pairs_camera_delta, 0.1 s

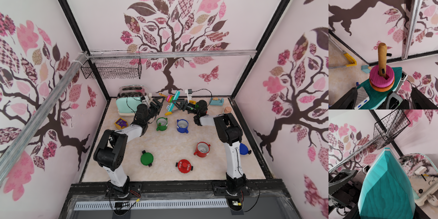R 68 -58 899, -93 -37 5, 15 -24 96, 58. L -17 -49 869, 61 -61 51, 19 -52 -83, 75. Camera 879, -1 -65 -76

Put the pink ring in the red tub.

R: position x=-1 y=-2 z=-5 rotation rx=+0.6 ry=+0.2 rz=+0.0 grip=-41 | L: position x=+6 y=+0 z=+4 rotation rx=-0.1 ry=+1.3 rz=+0.6 grip=+1
